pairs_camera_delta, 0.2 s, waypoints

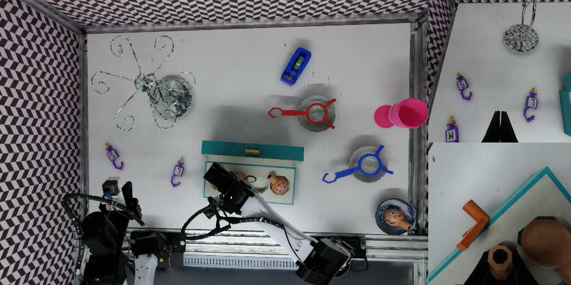R 57 156 1017, -5 14 99, -68 -73 7, 22. L -245 126 882, 6 -73 69, 100 -1 -9, 0. Camera 1071, -10 2 -99

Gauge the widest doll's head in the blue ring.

R: position x=+6 y=+7 z=-23 rotation rx=-1.3 ry=+1.8 rz=+0.3 grip=-7 | L: position x=+0 y=+0 z=+0 grip=+1
